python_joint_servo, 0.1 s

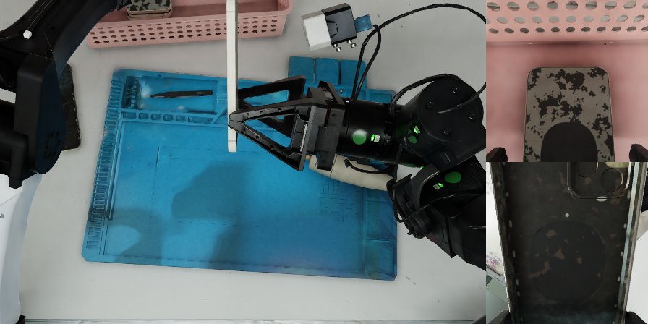R joints 30 74 37 45 -51 59, 235 -8 313, 13 99 9, 63 -1 -78, 70. L joints -18 146 124 -32 -13 -17, 607 146 50, 61 4 -79, 6 -100 0, 82. Camera -5 -6 859, 32 0 -95, 0 -100 0
right.servo_j([0.517, 1.293, 0.650, 0.792, -0.897, 1.030])
right.gripper.move(0.070)
left.servo_j([-0.316, 2.551, 2.165, -0.562, -0.223, -0.297])
left.gripper.move(0.082)

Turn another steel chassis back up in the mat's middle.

right.gripper.move(0.030)
left.servo_j([-0.311, 2.371, 2.059, -0.461, -0.180, -0.307])
left.gripper.move(0.087)
